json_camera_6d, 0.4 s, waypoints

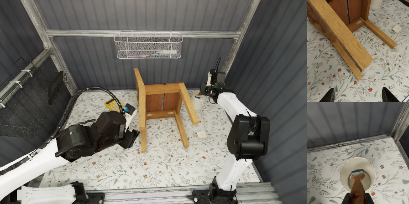R 320 -82 881, 7 -20 98, 99 15 -4, 18. L -90 115 595, 41 -2 91, 84 40 -36, 58. Camera 805, 2 -68 -73
{"right": {"position": [0.320, -0.082, 0.881], "rotation": [0.135, -0.969, -0.206, 0.988, 0.147, -0.043], "gripper": 0.018}, "left": {"position": [-0.090, 0.115, 0.595], "rotation": [0.360, -0.914, -0.186, 0.839, 0.405, -0.365], "gripper": 0.058}}

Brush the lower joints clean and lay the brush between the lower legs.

{"right": {"position": [0.321, -0.123, 0.810], "rotation": [0.132, -0.969, -0.208, 0.988, 0.144, -0.046], "gripper": 0.000}, "left": {"position": [-0.090, 0.115, 0.595], "rotation": [0.361, -0.914, -0.185, 0.839, 0.405, -0.364], "gripper": 0.058}}
